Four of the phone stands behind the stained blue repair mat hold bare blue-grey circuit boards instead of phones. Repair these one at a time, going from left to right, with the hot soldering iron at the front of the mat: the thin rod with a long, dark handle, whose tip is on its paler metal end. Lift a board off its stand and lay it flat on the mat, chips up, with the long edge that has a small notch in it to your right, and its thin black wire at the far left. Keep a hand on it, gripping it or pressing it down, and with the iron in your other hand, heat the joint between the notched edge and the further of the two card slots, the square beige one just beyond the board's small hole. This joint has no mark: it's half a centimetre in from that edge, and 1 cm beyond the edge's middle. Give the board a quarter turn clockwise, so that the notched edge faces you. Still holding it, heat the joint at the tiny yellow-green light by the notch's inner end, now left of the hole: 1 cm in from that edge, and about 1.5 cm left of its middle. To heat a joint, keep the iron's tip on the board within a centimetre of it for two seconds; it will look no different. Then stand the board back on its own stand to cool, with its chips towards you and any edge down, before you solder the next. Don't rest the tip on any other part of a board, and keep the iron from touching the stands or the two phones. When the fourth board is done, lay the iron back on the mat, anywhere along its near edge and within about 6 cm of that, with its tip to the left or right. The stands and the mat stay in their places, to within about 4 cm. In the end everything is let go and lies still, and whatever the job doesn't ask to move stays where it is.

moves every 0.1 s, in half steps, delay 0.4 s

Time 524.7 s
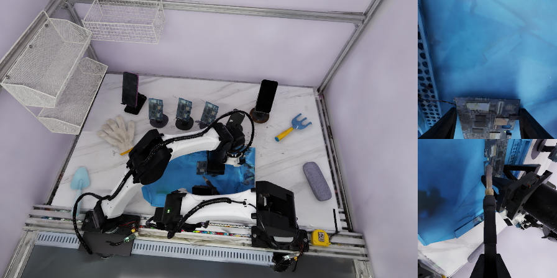C559 R508690313540565564493432573011 L508721345495600500502500400062

L502504498
L502504498
L502504498
L502504498
L502504498
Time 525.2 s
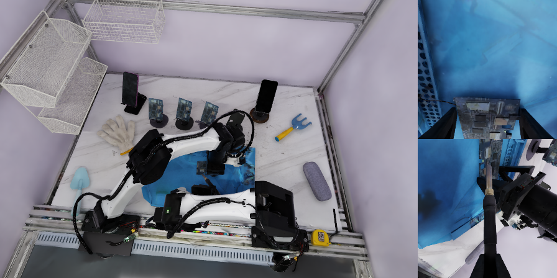C559 R507690314540564566493431572011 L508721345495600500502500400062

L502504498
L502504498
R490508503501496506490 L500502498500502500500
R481516508501494510490 L500502498500500500500
R481524516501494510490
R488530521501494508490
R502534524500496502490
R510534523500498500490
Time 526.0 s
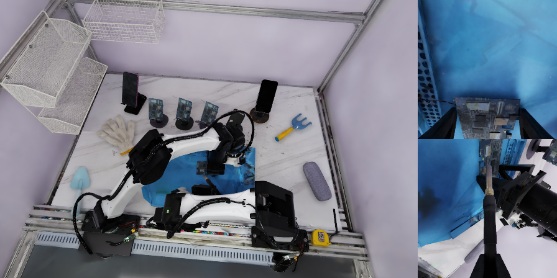C559 R507690314540564566493431572011 L508721345495600500502500400062

R511530517
R511526513500498500490
R507520509
R504516506500498500490
R502512506
